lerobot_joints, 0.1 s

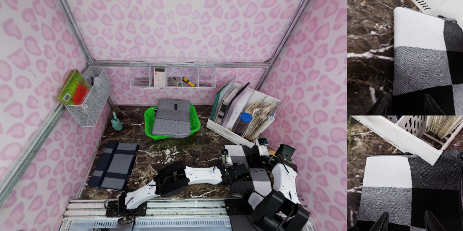R joints -40 58 34 -39 -29 -30, 229 -389 99, 61 11 -78, 0 -99 -14, 45. L joints -79 139 111 -25 -29 -72, 195 -267 47, 57 -42 -71, -10 -89 45, 46. Camera -122 60 882, 65 0 -76, -1 -100 -1
{"right_j1.pos": -39.7, "right_j2.pos": 58.1, "right_j3.pos": 34.1, "right_j4.pos": -38.8, "right_j5.pos": -28.5, "right_j6.pos": -29.6, "right_grip.pos": 49, "left_j1.pos": -78.8, "left_j2.pos": 139.4, "left_j3.pos": 111.2, "left_j4.pos": -25.1, "left_j5.pos": -28.6, "left_j6.pos": -71.6, "left_grip.pos": 50}

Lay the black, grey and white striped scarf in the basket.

{"right_j1.pos": -39.6, "right_j2.pos": 58.1, "right_j3.pos": 34.2, "right_j4.pos": -39.1, "right_j5.pos": -28.2, "right_j6.pos": -29.2, "right_grip.pos": 50, "left_j1.pos": -78.7, "left_j2.pos": 139.1, "left_j3.pos": 111.1, "left_j4.pos": -25.1, "left_j5.pos": -28.6, "left_j6.pos": -71.8, "left_grip.pos": 50}
